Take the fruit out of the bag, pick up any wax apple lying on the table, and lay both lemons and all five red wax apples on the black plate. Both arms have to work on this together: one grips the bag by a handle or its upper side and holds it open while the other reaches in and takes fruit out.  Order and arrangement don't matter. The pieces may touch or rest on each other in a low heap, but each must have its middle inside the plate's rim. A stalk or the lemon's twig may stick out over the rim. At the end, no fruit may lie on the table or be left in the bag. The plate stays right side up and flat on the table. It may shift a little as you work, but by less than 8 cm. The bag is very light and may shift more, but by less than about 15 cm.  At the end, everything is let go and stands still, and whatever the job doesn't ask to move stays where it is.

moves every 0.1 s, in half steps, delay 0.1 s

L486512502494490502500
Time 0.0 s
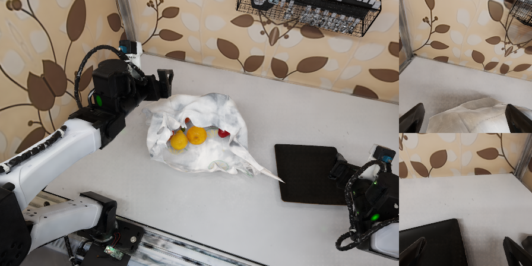C553 R608655346529527592595505469093 L466615392533524591593475472093

L473524506487480506500
L451538511478462511500
L434546516471450515500
L422540519468438518500
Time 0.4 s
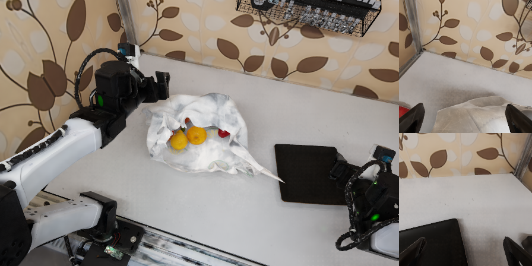C553 R608655346529527592595505469093 L462620392523531592596477484093

L417532521468430518500
L417532517468428518500
L418538512466426519500
L425542508467428516500
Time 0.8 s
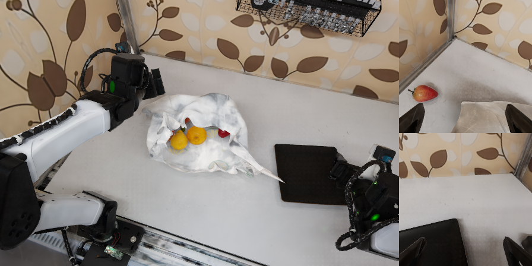C553 R608655346529527592595505469093 L452627396491548587597486518093

L435544507469430514500
L440556504473434502500
L444566502477434492500
L448574495478436490500
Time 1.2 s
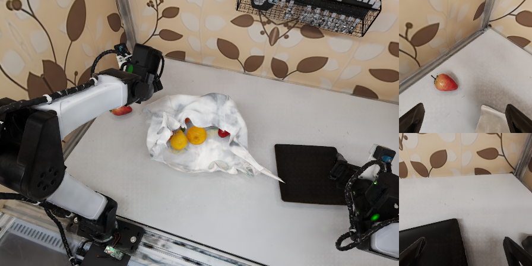C553 R608655346529527592595505469093 L445636399464561571587495549093

L450574494480438489500
L456566494483444491500
L462558493486450494500
L467544495489460497500
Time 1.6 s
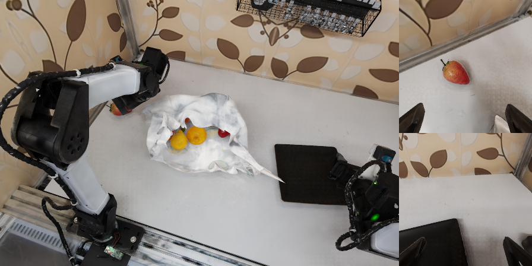C553 R608655346529527592595505469093 L440649400452571551570497571093

L472536496489466499500
L477522499492476500500
L482514501492482502500
L487504498495490504500
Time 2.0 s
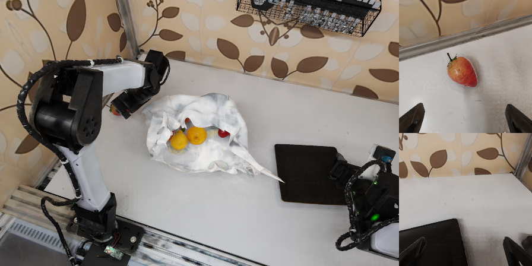C553 R608655346529527592595505469093 L437656401447575540559498581093

L489500497495494504500
L490498495495496506500
L490498495495496506500
L490498495495496506500
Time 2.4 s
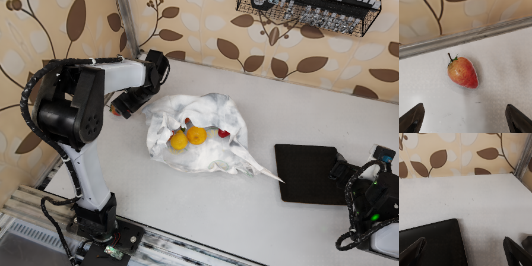C553 R608655346529527592595505469093 L437656401447575539557497582093

L490498495494498506500
L491498497495498506500
L493498496497498505500
L493498498
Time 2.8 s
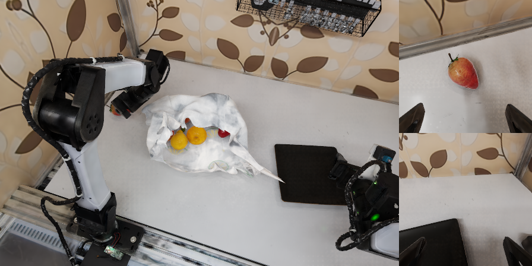C553 R608655346529527592595505469093 L437656401446575538556499583093

L496498499
hold
hold
hold
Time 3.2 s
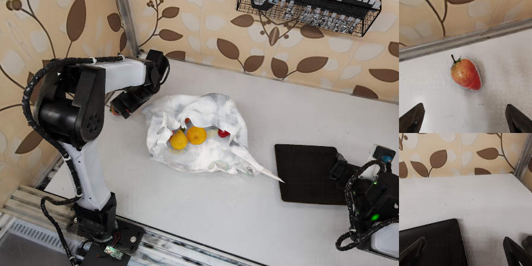C553 R608655346529527592595505469093 L436656401445574537556500583093

hold
L494504495498490499493
L489510491498480499493
L483518493496464499500
L477526492494452500500
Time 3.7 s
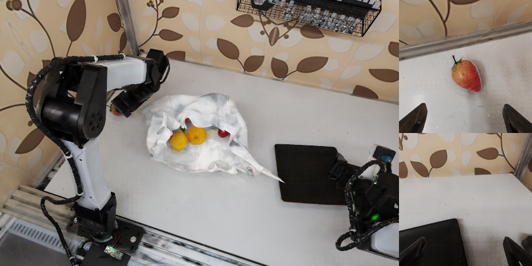C553 R608655346529527592595505469093 L435656401443575534551500586087

L477532499496446499500
L474532497496442501500
L478530504498450501500
L481526514502458499500
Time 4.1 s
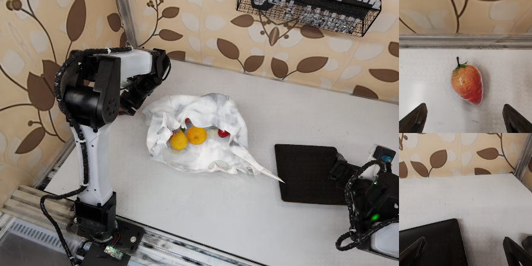C553 R608655346529527592595505469093 L433661406437575518527500596087

L474534518504476499500
L467544521504490499500
L461550510499498498500
L461556503496500499500
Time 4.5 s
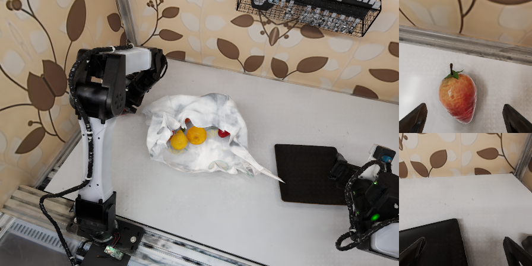C553 R608655346529527592595505469093 L428666410435575512513496599087

L471552488490502501500
L480546481488502502500
L490532482490504501500
L496520487492504500500
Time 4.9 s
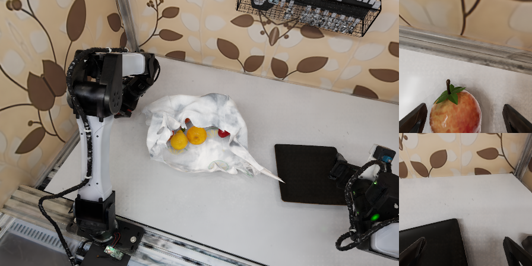C553 R608655346529527592595505469093 L423671410435575510511497599087

L498516488494504500500
L500514487492504500500
L500514485492504500500
L500514485492504500500
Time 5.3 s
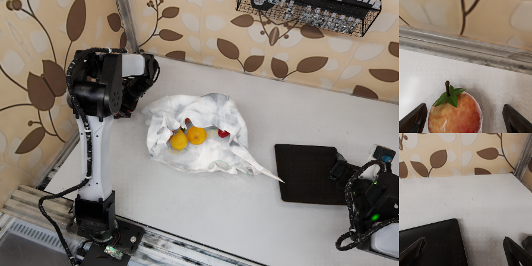C553 R608655346529527592595505469093 L423672410435575510512497599087

L500512487494502500500
L500506494
hold
hold
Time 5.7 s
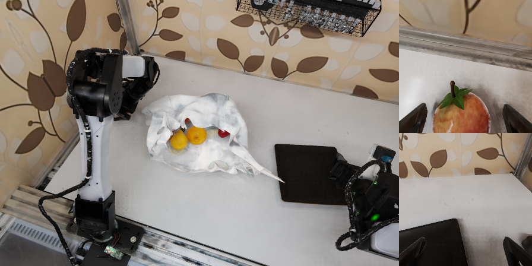C553 R608655346529527592595505469093 L423673409435575509513500599087

L502502499500500500494
L502502499500500500494
L502502499500500500488
L502502499500500500488
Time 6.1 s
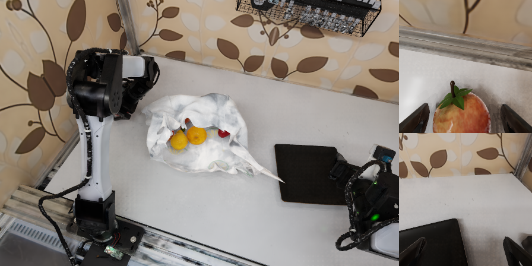C553 R608655346529527592595505469093 L423673409435575509513500599079

L502502499500500500488
L502502499500500500488
L502502499500500500488
L500502500500500500488
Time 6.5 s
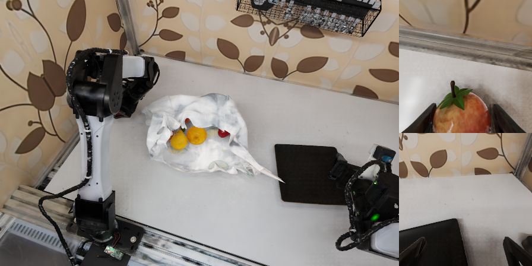C553 R608655346529527592595505469093 L423674409435575509513500599061

L500500500500500500488
L500500500500500500488
L500500500500500500488
L500500500500500500488
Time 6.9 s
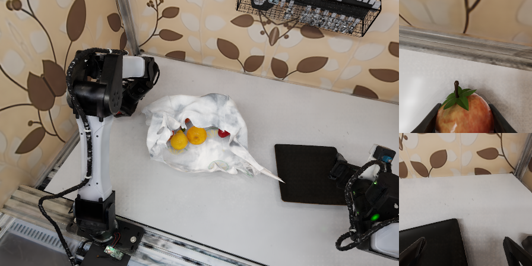C553 R608655346529527592595505469093 L423674409435575509513500599050

L500500500500500500488
L500500500500500500494
L500500500500500500494
L503484495496504501494
